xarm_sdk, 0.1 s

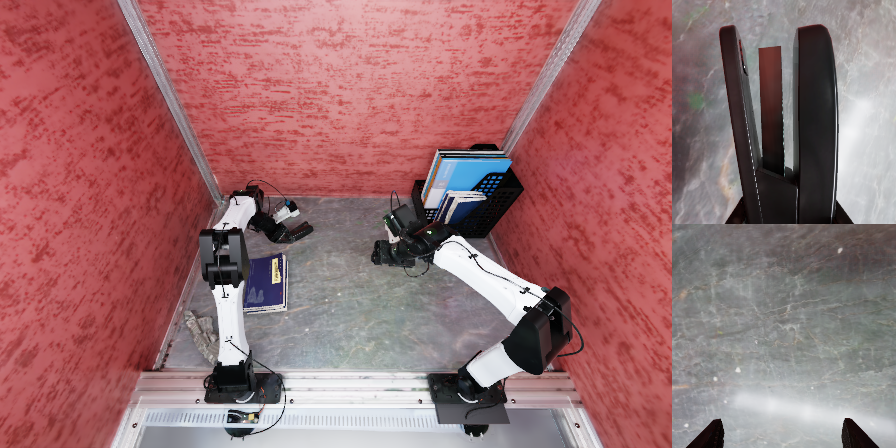R 311 -87 190, 35 26 -90, 6 -97 -25, 60. L 462 225 83, 4 -60 -80, -80 -50 33, 36. Camera -119 62 883, 63 -1 -78, 0 -100 1
right.set_servo_cartesian([310.9, -87.2, 190.0, -164.6, -20.6, -1.8])
right.set_gripper_position(563)
left.set_servo_cartesian([462.0, 224.9, 83.3, 157.3, -29.8, -46.3])
left.set_gripper_position(339)

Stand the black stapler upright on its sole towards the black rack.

right.set_servo_cartesian([311.0, -58.5, 178.0, -155.7, -15.1, -19.6])
right.set_gripper_position(561)
left.set_servo_cartesian([439.7, 156.4, 110.1, 143.5, -32.4, -32.0])
left.set_gripper_position(240)
